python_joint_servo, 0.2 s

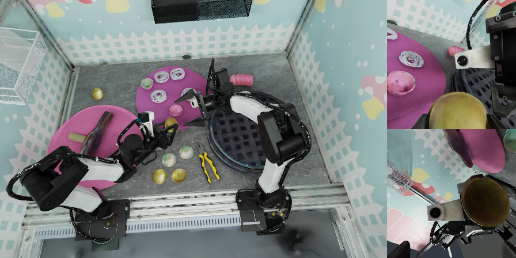R joints 21 102 65 -15 -77 84, 298 -19 189, -20 96 -18, -66 -27 -70, 91. L joints -47 87 17 62 -3 -31, 275 33 138, 73 -67 -13, -53 -68 52, 57. Camera -139 -50 899, 46 -1 -89, -6 -100 -2
right.servo_j([0.369, 1.777, 1.141, -0.258, -1.347, 1.467])
right.gripper.move(0.091)
left.servo_j([-0.820, 1.510, 0.301, 1.082, -0.057, -0.545])
left.gripper.move(0.057)

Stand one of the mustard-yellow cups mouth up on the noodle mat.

right.servo_j([0.369, 1.775, 1.146, -0.272, -1.352, 1.463])
right.gripper.move(0.092)
left.servo_j([-0.850, 1.513, 0.304, 1.254, -0.163, -0.584])
left.gripper.move(0.045)
